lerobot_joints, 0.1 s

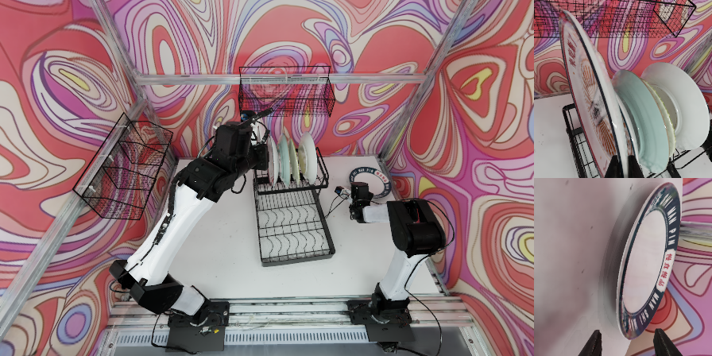R joints 3 110 48 22 31 -67, 449 -371 48, 69 -50 -53, 44 -30 85, 35. L joints -37 86 110 -49 -10 -16, 356 81 437, 82 -38 -43, -33 -93 19, 5. Camera -117 67 877, 63 0 -77, -1 -100 -1
{"right_j1.pos": 2.9, "right_j2.pos": 109.6, "right_j3.pos": 48.0, "right_j4.pos": 22.5, "right_j5.pos": 31.2, "right_j6.pos": -67.4, "right_grip.pos": 40, "left_j1.pos": -37.1, "left_j2.pos": 86.3, "left_j3.pos": 109.9, "left_j4.pos": -48.9, "left_j5.pos": -10.4, "left_j6.pos": -16.4, "left_grip.pos": 5}

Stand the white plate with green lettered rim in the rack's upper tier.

{"right_j1.pos": 2.0, "right_j2.pos": 111.6, "right_j3.pos": 48.6, "right_j4.pos": 24.4, "right_j5.pos": 30.3, "right_j6.pos": -67.9, "right_grip.pos": 40, "left_j1.pos": -37.1, "left_j2.pos": 84.8, "left_j3.pos": 105.8, "left_j4.pos": -46.6, "left_j5.pos": -10.4, "left_j6.pos": -16.3, "left_grip.pos": 0}
